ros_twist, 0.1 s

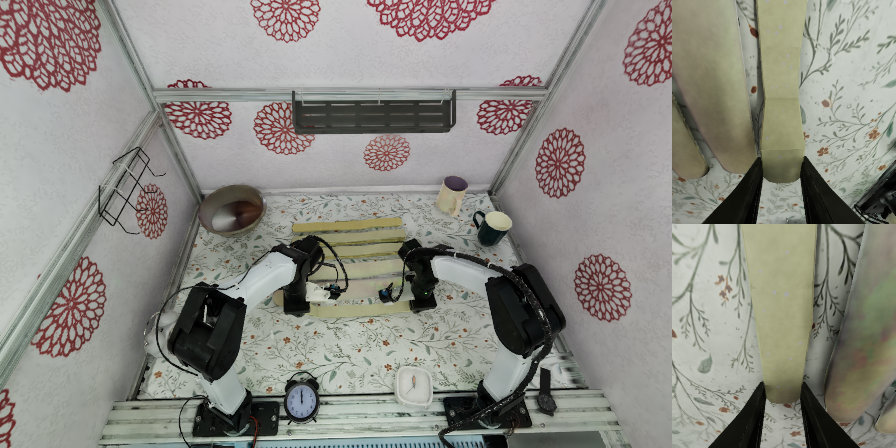R 282 -178 15, -1 -1 -100, 100 7 -1, 35. L 259 164 59, -2 1 -100, -100 -8 2, 35. Camera -119 70 892, 63 -2 -77, -3 -100 0

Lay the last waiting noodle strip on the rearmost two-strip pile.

right_twist: {linear: {x: -0.030, y: -0.026, z: 0.062}, angular: {x: -0.10, y: 0.13, z: 0.00}}
right_gripper: {position: 0.025}
left_twist: {linear: {x: -0.011, y: 0.019, z: 0.022}, angular: {x: 0.01, y: 0.01, z: -0.03}}
left_gripper: {position: 0.024}
